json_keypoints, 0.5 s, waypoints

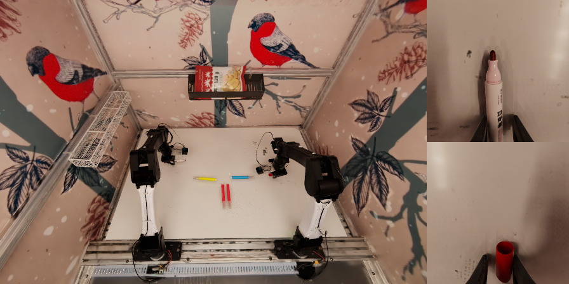R 360 -278 13, -1 -1 -100, 99 16 -1, 27. L 456 303 14, -1 -17 -98, -100 -8 2, 27. Camera -118 64 881, 64 0 -77, -1 -100 0
{"right": {"points": [360.5, -276.8, 133.4, 336.8, -282.0, 13.6, 382.8, -274.6, 13.2]}, "left": {"points": [457.0, 323.7, 132.3, 432.7, 300.9, 14.7, 479.1, 304.6, 13.6]}}

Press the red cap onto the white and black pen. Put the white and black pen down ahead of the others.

{"right": {"points": [361.8, -279.7, 127.3, 351.5, -281.6, 7.3, 371.3, -278.7, 7.3]}, "left": {"points": [457.8, 324.5, 123.8, 447.0, 302.8, 5.9, 467.0, 304.4, 5.4]}}
